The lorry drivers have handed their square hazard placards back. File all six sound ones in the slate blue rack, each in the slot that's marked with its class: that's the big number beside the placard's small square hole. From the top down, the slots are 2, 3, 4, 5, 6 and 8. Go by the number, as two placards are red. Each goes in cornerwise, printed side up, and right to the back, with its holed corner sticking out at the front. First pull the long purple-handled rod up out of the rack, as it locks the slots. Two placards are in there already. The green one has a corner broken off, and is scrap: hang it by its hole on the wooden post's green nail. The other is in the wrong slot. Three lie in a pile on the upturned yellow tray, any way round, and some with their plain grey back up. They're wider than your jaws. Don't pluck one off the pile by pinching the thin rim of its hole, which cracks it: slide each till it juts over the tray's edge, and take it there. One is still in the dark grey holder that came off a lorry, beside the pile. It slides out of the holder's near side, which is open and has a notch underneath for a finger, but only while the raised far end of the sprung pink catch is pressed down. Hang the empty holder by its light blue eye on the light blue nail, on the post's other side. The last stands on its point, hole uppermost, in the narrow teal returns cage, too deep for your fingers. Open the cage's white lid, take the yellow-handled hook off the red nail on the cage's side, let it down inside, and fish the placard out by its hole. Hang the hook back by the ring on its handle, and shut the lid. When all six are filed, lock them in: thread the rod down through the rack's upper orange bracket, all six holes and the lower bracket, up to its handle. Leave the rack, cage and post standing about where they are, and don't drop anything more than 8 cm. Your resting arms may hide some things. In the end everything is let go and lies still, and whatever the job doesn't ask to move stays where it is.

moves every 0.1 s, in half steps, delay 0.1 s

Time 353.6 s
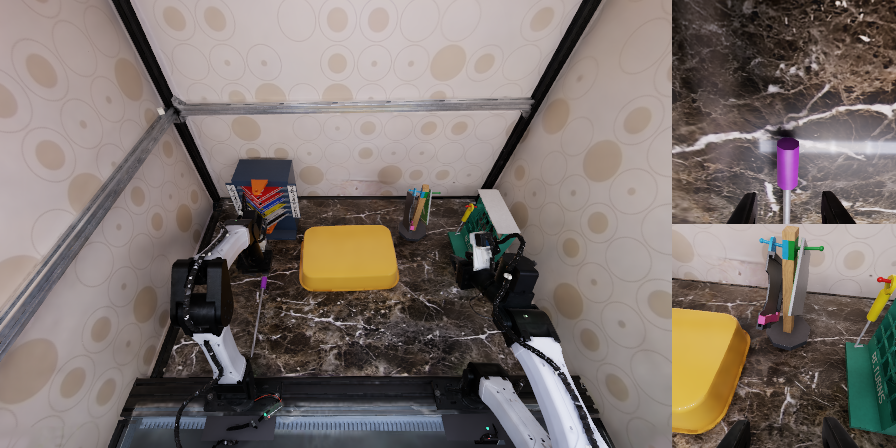C551 R581660353486542590599500516040 L434704366500600505600500501039

L496498486494500500500
L497500488
L498500492
L499500496
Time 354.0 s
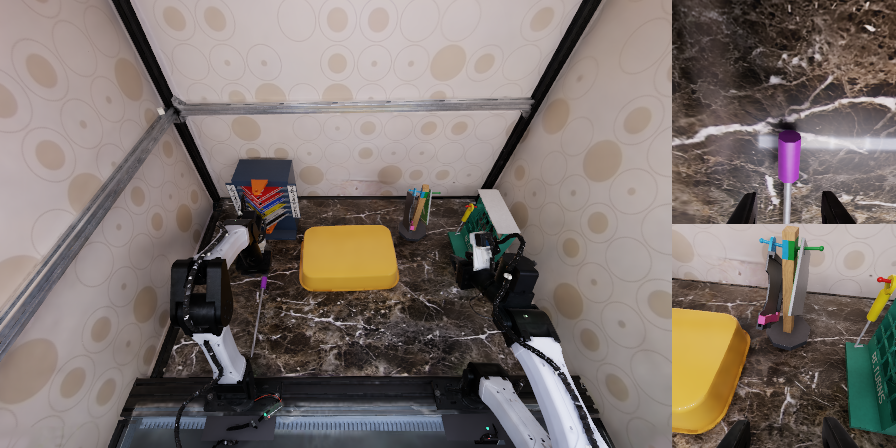C551 R581660353486542590599500516040 L434703365500600502600500501039

hold
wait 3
L501508504
L502516508502502501500
L502534508
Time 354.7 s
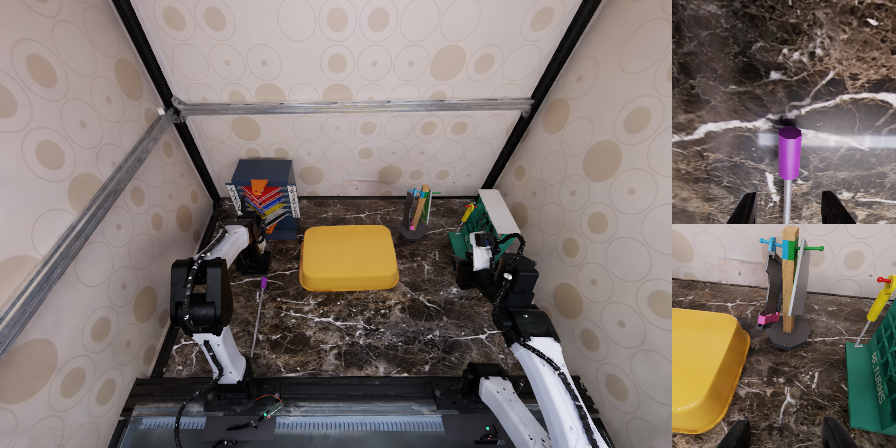C551 R581660353486542590599500516040 L434704364500600501600500501039

L503552505502504501500
L504562499
L505562495
L503550495500504500500
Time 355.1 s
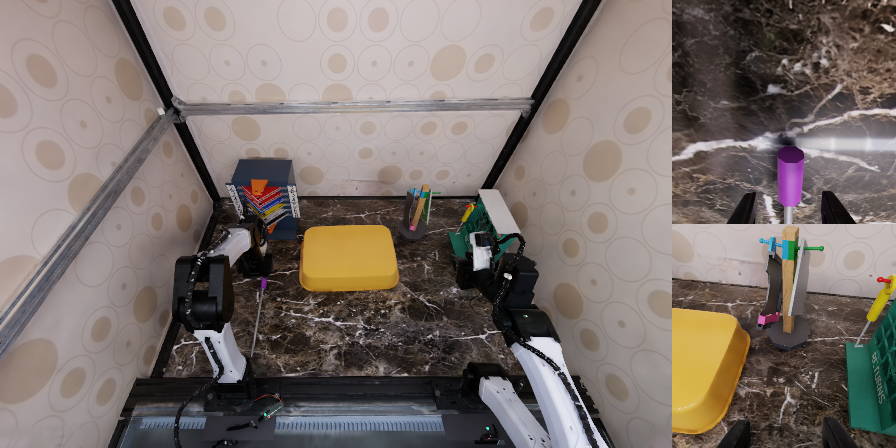C551 R581660353486542590599500516040 L434711364500600501600500501039

L503542495
L501530498
L503522495
L505516495498502501495
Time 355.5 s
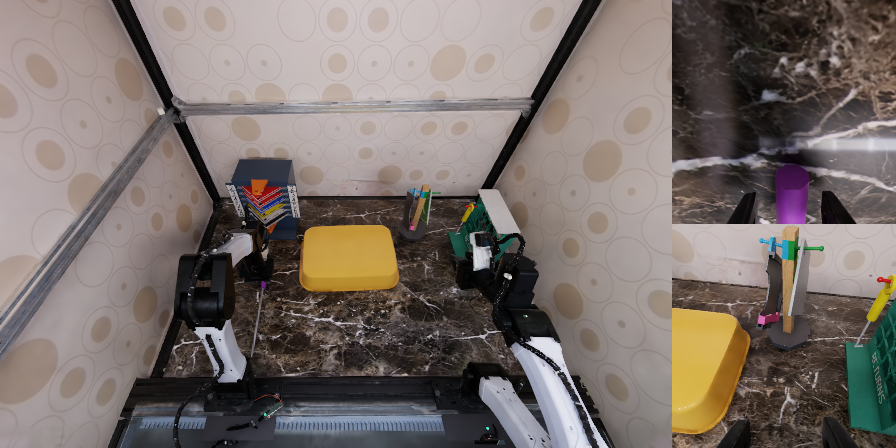C551 R581660353486542590599500516040 L434714365500600502600500500039

L504514493498502501495
L504512491496502501494
L504512491498502501494
L502510491498502501494
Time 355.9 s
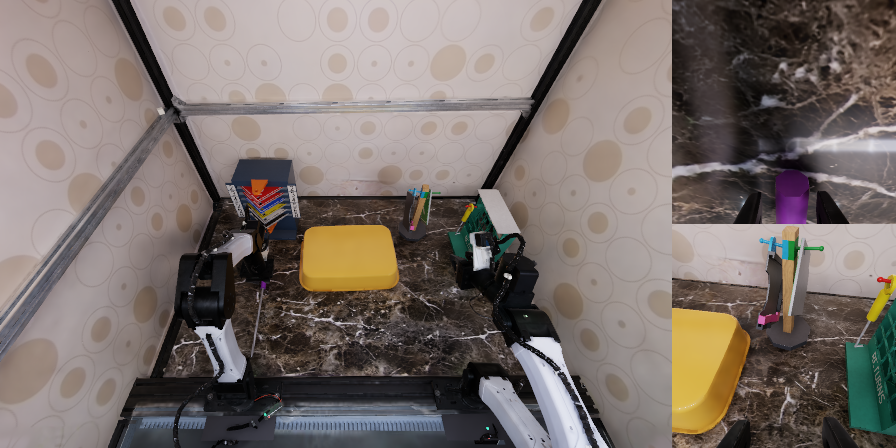C551 R581660353486542590599500516040 L434715365500600502600500500031

L500508492498502501494
L499502498498502501494
L500500500500500500494
L500500500500500500494
